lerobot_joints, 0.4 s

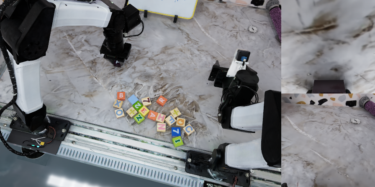R joints 3 86 9 58 5 -3, 347 -300 82, 95 -3 -32, -1 -100 8, 94. L joints -32 116 80 -55 0 -32, 309 114 18, -2 1 -100, -1 -100 -1, 31. Camera -103 -76 697, 40 9 -91, 23 -97 0
{"right_j1.pos": 3.0, "right_j2.pos": 86.3, "right_j3.pos": 9.5, "right_j4.pos": 58.3, "right_j5.pos": 4.6, "right_j6.pos": -2.9, "right_grip.pos": 100, "left_j1.pos": -32.1, "left_j2.pos": 116.0, "left_j3.pos": 79.6, "left_j4.pos": -54.7, "left_j5.pos": 0.0, "left_j6.pos": -31.7, "left_grip.pos": 33}

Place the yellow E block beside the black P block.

{"right_j1.pos": 3.0, "right_j2.pos": 86.3, "right_j3.pos": 9.5, "right_j4.pos": 58.3, "right_j5.pos": 4.6, "right_j6.pos": -2.9, "right_grip.pos": 100, "left_j1.pos": -32.4, "left_j2.pos": 114.3, "left_j3.pos": 82.0, "left_j4.pos": -58.8, "left_j5.pos": -0.1, "left_j6.pos": -31.7, "left_grip.pos": 43}
